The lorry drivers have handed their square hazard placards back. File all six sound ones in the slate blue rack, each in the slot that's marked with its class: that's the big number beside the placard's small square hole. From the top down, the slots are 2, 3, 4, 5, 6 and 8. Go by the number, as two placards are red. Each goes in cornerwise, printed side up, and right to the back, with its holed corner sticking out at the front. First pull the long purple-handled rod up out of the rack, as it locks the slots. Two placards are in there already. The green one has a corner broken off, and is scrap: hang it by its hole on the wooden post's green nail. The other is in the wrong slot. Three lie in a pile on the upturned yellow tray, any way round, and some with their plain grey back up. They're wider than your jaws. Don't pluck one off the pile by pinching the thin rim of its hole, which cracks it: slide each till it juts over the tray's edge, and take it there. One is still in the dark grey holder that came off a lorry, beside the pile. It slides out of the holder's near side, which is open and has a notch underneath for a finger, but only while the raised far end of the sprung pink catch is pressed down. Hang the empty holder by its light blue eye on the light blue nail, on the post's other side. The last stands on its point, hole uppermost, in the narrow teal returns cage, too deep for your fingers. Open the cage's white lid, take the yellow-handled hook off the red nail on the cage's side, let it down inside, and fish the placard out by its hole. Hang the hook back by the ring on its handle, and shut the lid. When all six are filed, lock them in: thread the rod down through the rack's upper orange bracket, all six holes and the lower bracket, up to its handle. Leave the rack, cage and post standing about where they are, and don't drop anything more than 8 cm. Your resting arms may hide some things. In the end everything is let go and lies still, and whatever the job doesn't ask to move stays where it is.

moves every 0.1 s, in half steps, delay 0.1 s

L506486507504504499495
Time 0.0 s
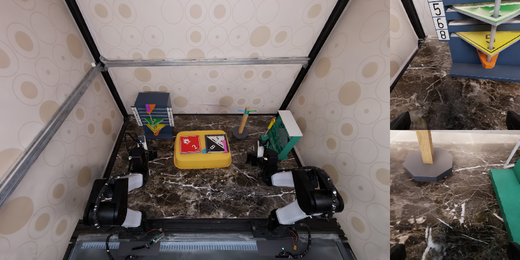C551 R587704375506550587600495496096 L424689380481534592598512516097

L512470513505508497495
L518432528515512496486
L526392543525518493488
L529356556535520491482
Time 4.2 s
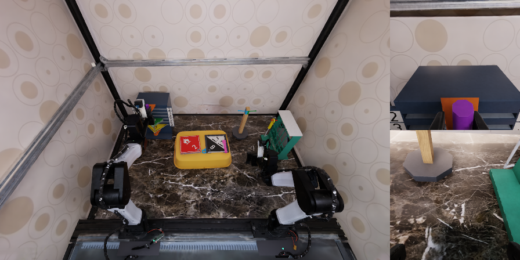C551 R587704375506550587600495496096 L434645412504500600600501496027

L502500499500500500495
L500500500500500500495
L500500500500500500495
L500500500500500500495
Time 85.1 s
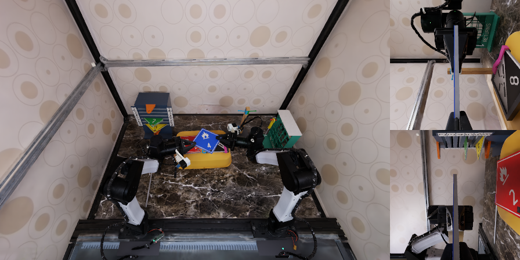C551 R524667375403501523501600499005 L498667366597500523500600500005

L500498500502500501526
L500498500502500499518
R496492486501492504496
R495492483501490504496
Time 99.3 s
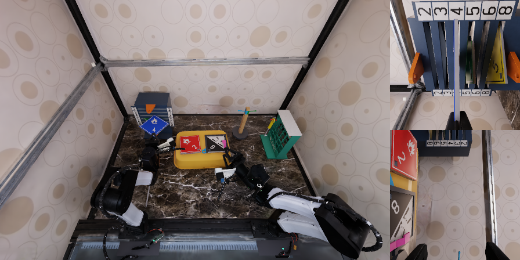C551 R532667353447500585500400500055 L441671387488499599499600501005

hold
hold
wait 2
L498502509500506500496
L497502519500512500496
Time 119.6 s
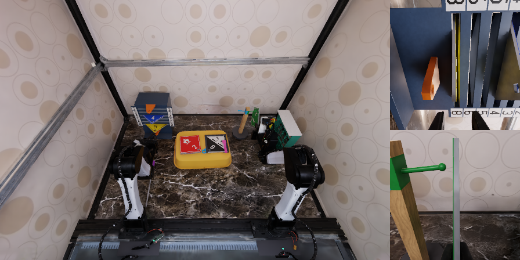C551 R590680410504511599600500496005 L435691402505500600501400500029

R502508501 L496504501
R502504501 L498504501
R500502500
hold
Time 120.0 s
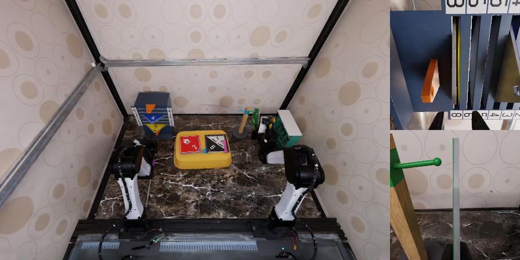C551 R590681410505513599600500495005 L435691402505500600501400500029

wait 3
R492496500
R485496500
R481496499
R479496499
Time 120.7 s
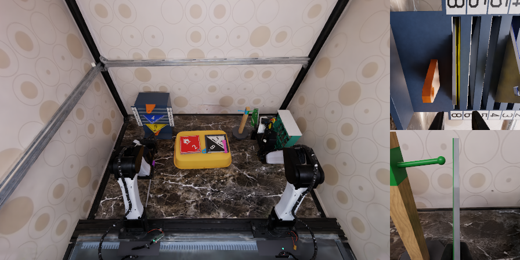C551 R588681410504513599600500496005 L435691402504501600501400501029

R484496500
R485496500
R480496501
R473498501
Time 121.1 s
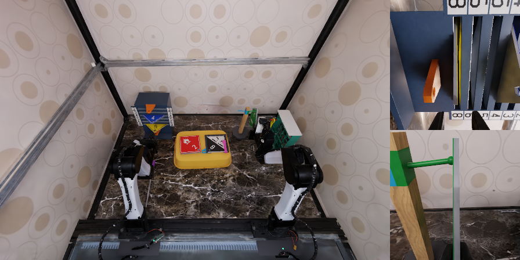C551 R587681410507513599600500493005 L435691402504501600501400501029

R463502501
R461506502
R480506501
R496502501
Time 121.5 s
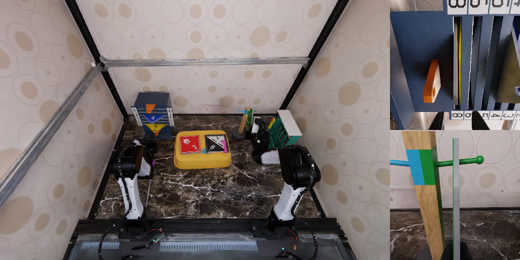C551 R579681410503514599600500497005 L435691402504501600501400501029

R506496500
R506496500
R506496500
R504496501
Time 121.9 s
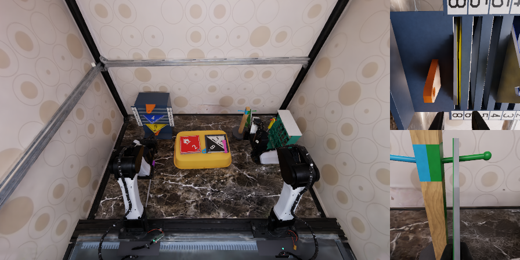C551 R579682410504514599600500496005 L435691402504501600501400501029

R504496501
R502496501
R502496501
R500496500
R500496500
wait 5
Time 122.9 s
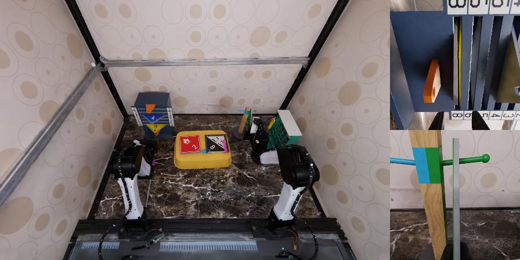C551 R579681410504513599600500496005 L435691402504501600501400501029

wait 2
R500504500 L499502513500500500495
R500508500 L500504525500500500495
R500508500501500502516 L501506535500500500494
R500506500501500502516 L501512537
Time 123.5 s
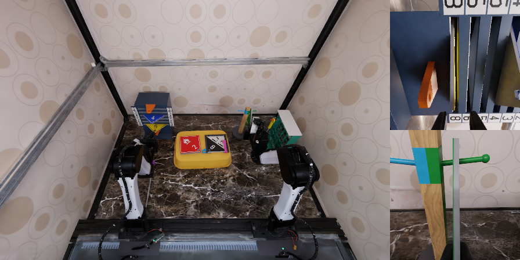C551 R579682410504513599600500496007 L435690405504499600501400499024

R500504500500500500513 L501514535
R501506498 L502514532
R501508498 L504510532
R499510498 L504508532498500499500
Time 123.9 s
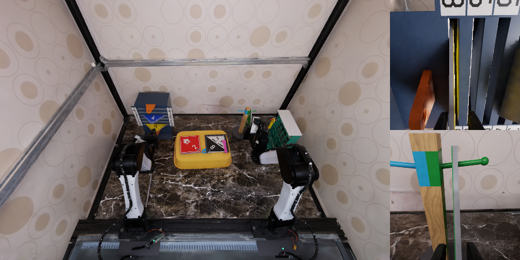C551 R579681410504511599600501496020 L434691411504499600501400499022

R500508485 L504510522
R501504473 L505512511
R500508446494500500500 L504514501496500499478
R499502424494502500500 L504512499496500499478
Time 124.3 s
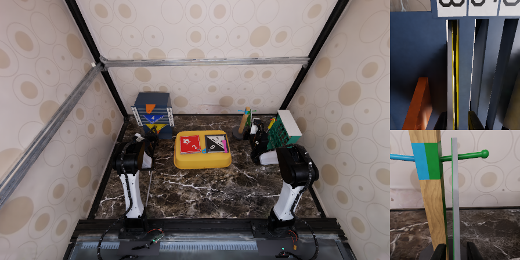C551 R580684407504515599600500495020 L434691414504499600501400499007

R488502414482502501500 L504510499498500499493
R479512414467502500500 L504506499
R449530416434500501507 L504502499
R427554412404500498508
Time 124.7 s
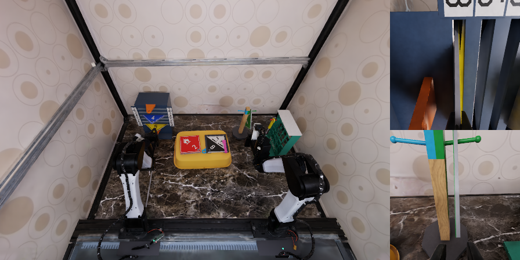C551 R576682396505524597600500495023 L434692414504500600500400500005

R413560413388498499510
R414558409381498496506
R419564397372500494509
R416564386366500494506
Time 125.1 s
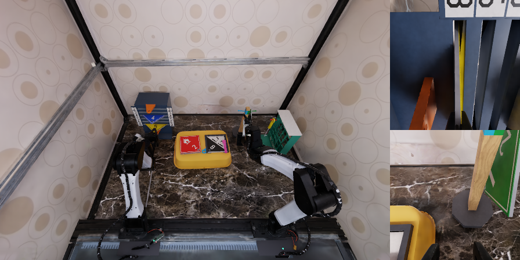C551 R560680392499560580600502500035 L434692414504500600500400500005

R417566388367498492508
R418564387372498492505
R440552400399498494505
R465540414426498495500
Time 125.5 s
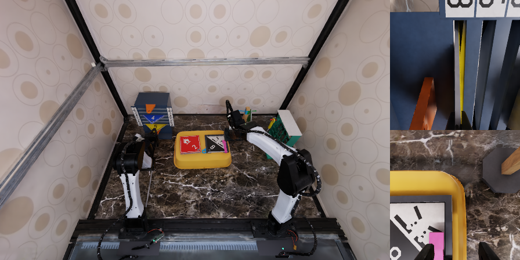C551 R542684389497590544600502502043 L434692414504500600500400500005

R498528422449500495500
R507514440465500495500
R509508454478500495500
R509506463482500496500
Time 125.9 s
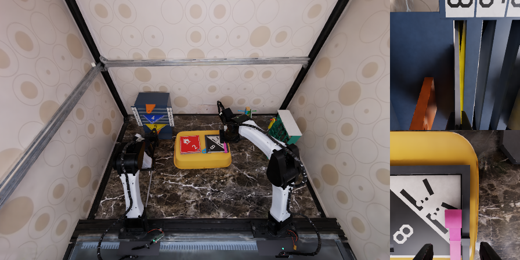C551 R541687383498596530600501502044 L434692414504500600500400500005

R506506469485500498500
R505506472487500497500
R504504476489498499500
R502504485493498498500
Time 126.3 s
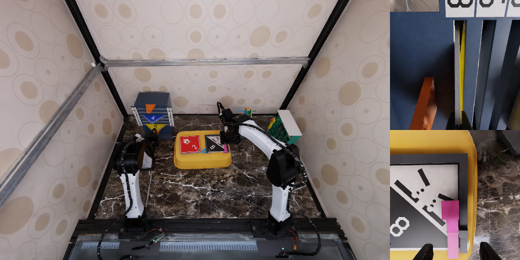C551 R542687380499597525600500501044 L434692414504500600500400500005

R502502491
R501500496
hold
hold
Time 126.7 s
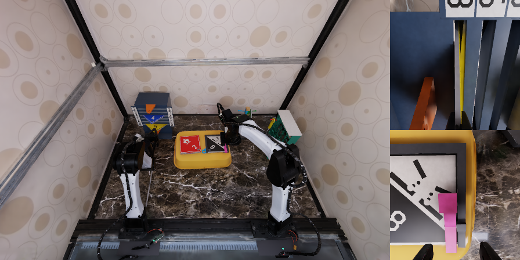C551 R542688379500597523600500501044 L434692414504500600500400500005

hold
L497496482
L497492464502500501496
L497492441
L497492426
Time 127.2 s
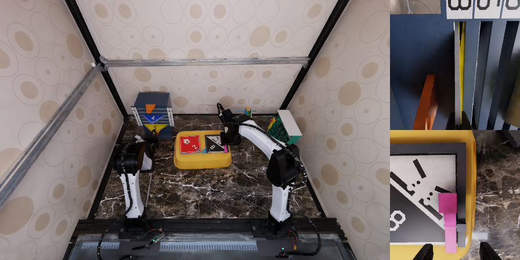C551 R542688379500597523600500501044 L434692409503498600500400498005

L499490419494504502496
L502488421492504500496
L500486423490504501496
L499486426492504500496
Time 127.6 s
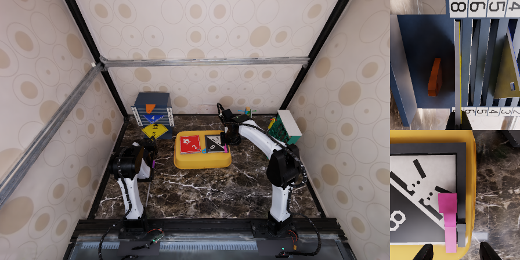C551 R542688379500597523600500502044 L434692395503502600500400502005

L495490427492502500496
L491492428492500502496
L485480444494484502496
L482464461499470502496
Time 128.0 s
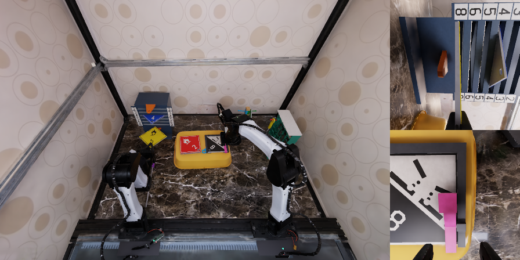C551 R542688379500597523600500502044 L432691382500508600500400508005

L484440488507454502496
L492432502509448502496
L496446509506456500496
L493450514508468500496
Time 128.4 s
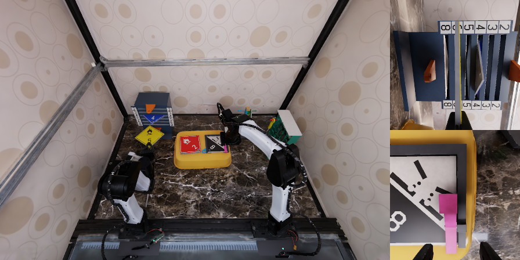C551 R542687379500597524600500502044 L433682381480501598500400501005

L490470509504480501496
L493482506501490502496
L499484504
L506484507
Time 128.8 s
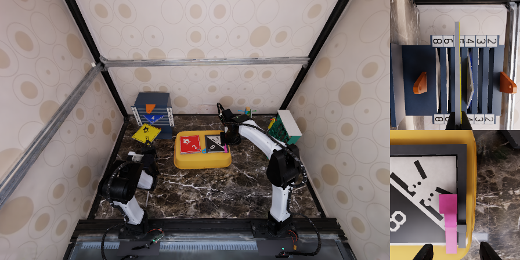C551 R542687379500597524600500502044 L431680382470501595500400501005

L508480508
L511480510
L510482508
L508490506
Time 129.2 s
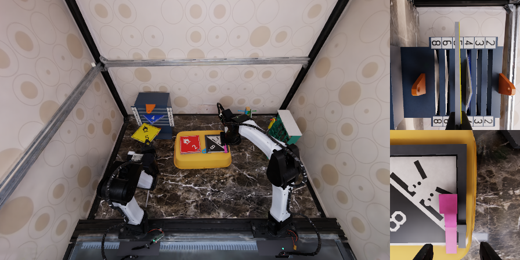C551 R542687379500597524600500502044 L431678382469499595500400499005

L505500503
L504502501
L504500501
L504498501
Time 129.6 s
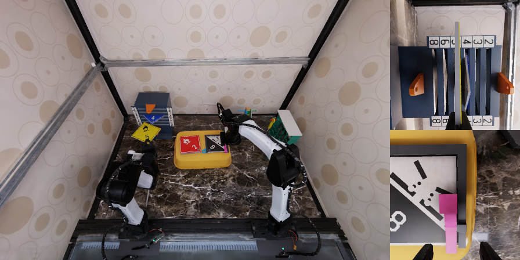C551 R542687379500597524600500502044 L431678382470500595501400500005

hold
hold
hold
hold
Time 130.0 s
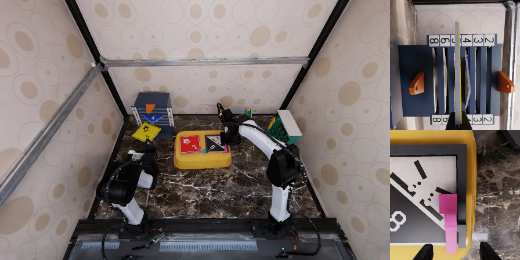C551 R542687379500597524600500502044 L432678383471500596501400500005

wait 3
L501500512
L504502522499502498496
L504502532
L503514534
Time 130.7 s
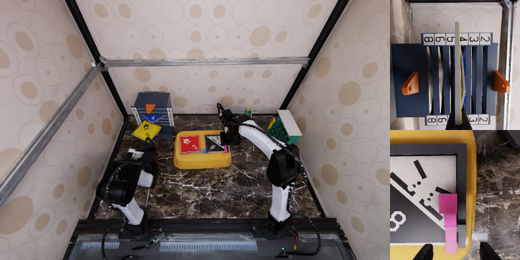C551 R542688379500597523600500502044 L432675385472497596500400497005

L498524523492502500496
L497528513492500500496
L497526505494500500496
L495524503
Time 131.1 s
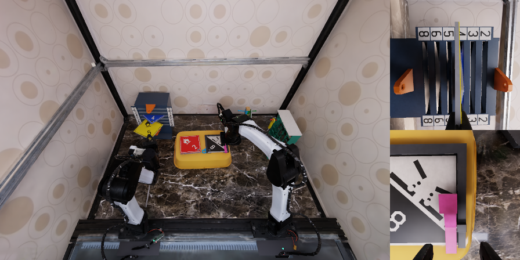C551 R542688379500597523600500502044 L434675388473498596500400498005

L493520504
L494518502
L494514502
L494508502
